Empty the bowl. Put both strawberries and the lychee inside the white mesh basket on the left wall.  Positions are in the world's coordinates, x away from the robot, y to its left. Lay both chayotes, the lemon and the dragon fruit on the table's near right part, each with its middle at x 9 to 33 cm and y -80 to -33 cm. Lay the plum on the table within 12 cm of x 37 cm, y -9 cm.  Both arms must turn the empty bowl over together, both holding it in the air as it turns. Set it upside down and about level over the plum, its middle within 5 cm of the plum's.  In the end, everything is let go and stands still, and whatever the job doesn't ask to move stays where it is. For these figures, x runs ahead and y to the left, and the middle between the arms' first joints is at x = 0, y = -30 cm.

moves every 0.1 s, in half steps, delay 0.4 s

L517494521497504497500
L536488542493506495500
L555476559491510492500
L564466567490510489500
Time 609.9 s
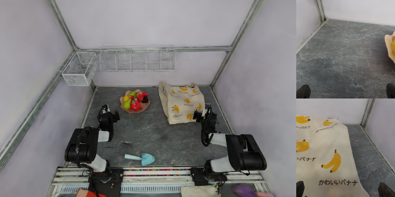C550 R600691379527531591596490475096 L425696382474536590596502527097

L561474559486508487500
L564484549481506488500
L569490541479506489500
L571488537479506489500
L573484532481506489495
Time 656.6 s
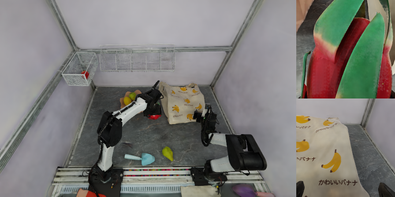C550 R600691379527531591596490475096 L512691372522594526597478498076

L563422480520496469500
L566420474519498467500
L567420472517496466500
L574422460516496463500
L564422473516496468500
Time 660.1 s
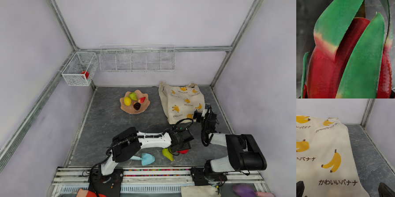C550 R600691379527531591596490475096 L555709321542589516590456507076

L519496506502500494520
L517492505502502494512
L521474507504502491500
L523464508505502489500
L523466508503500488500
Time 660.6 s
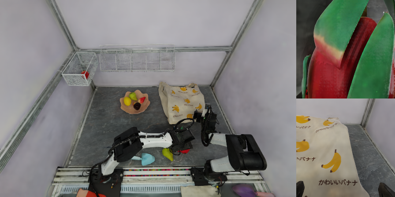C550 R600691379527531591596490475096 L556712322541590516590457508095

L521466507503500488500
L517470505504502491500
L514476504503502493500
L512478503503500493500
L508482501502500494500
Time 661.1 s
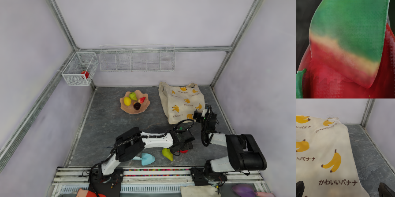C550 R600691379527531591596490475096 L557712322541590516590457508096

L506486502
L504486502
L504488502
L502492501
hold
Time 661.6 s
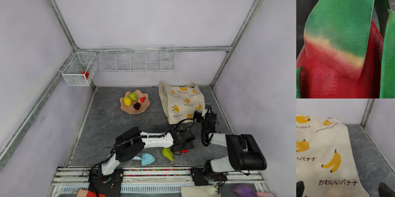C550 R600691379527531591596490475096 L558711322543589517589455507096

hold
hold
hold
hold
hold
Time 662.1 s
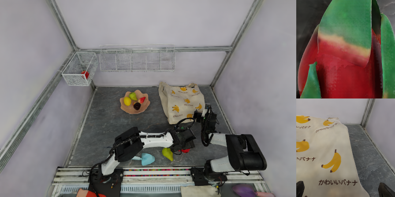C550 R600691379527531591596490475096 L559709323545588517588454507096

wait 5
L493474497502502494500
L485446494502502490500
L474408495505502483500
L465386496507502479500
L457420523509502489500
L452462551509502500500
L448506569509504510500
L442532579505504518500
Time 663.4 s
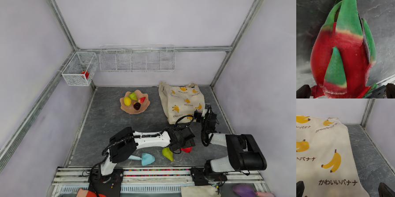C550 R600691379527531591596490475096 L557694322553582520583445505096

L441534575505506519500
L444532569505508519500
L444528569505510518495
L445524570505510518495
L445522570506510516500
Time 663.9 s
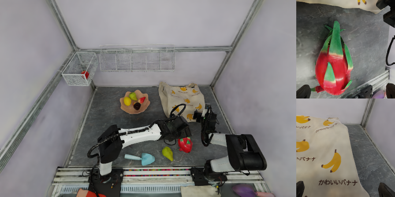C550 R600691379527531591596490475096 L551685334556579527581442501096

L445520570504510515500
L444520567504510515500
L444522567502510516500
L442524564502510516500
L441528561502510516500
